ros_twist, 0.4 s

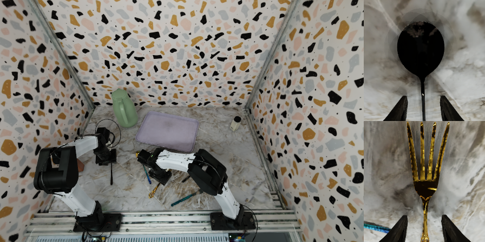R 195 33 18, 0 0 -100, -55 -83 0, 45. L 291 324 18, 2 0 -100, 24 -97 0, 44. Camera -123 -55 886, 64 -2 -77, -1 -100 2

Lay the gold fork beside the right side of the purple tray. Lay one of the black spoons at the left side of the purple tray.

right_twist: {linear: {x: 0.000, y: -0.001, z: -0.002}, angular: {x: 0.00, y: 0.00, z: 0.00}}
right_gripper: {position: 0.045}
left_twist: {linear: {x: -0.001, y: -0.001, z: -0.001}, angular: {x: 0.00, y: 0.00, z: 0.00}}
left_gripper: {position: 0.043}
